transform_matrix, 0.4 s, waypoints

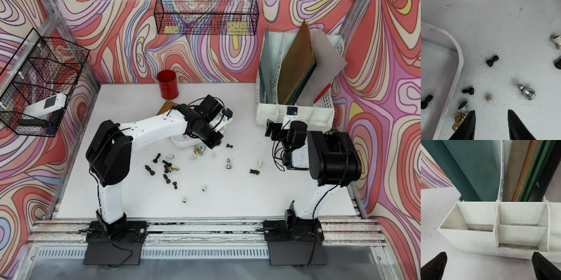R 413 -306 96, 94 6 -32, 2 -99 -11, 90. L 312 -41 117, 25 -36 -90, -77 -63 4, 37. Camera -196 -28 879, 56 1 -83, 0 -100 -1
right matrix: 0.327 0.025 0.945 0.413 -0.098 -0.993 0.060 -0.306 0.940 -0.112 -0.323 0.096; gripper: 0.090
left matrix: 0.581 -0.774 0.251 0.312 -0.686 -0.632 -0.360 -0.041 0.437 0.037 -0.899 0.117; gripper: 0.037

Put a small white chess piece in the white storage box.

right matrix: 0.327 0.025 0.945 0.413 -0.098 -0.993 0.060 -0.306 0.940 -0.112 -0.322 0.096
left matrix: 0.634 -0.735 0.242 0.307 -0.683 -0.678 -0.271 -0.031 0.363 0.006 -0.932 0.022; gripper: 0.039
